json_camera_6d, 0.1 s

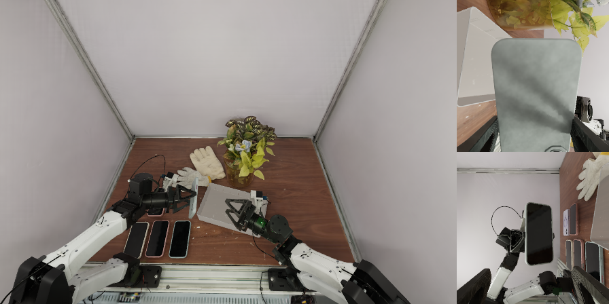R 3 203 712, -85 -41 33, 0 63 78, 87. L -147 181 752, 91 4 42, 36 -60 -72, 75. Camera 880, -2 -65 -76
{"right": {"position": [0.003, 0.203, 0.712], "rotation": [0.522, -0.662, 0.539, -0.001, 0.631, 0.776], "gripper": 0.087}, "left": {"position": [-0.147, 0.181, 0.752], "rotation": [-0.218, -0.802, 0.556, 0.359, -0.596, -0.718], "gripper": 0.075}}

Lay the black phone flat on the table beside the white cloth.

{"right": {"position": [0.006, 0.213, 0.723], "rotation": [0.514, -0.657, 0.552, 0.034, 0.658, 0.752], "gripper": 0.087}, "left": {"position": [-0.169, 0.182, 0.772], "rotation": [-0.140, -0.808, 0.573, 0.471, -0.563, -0.679], "gripper": 0.035}}
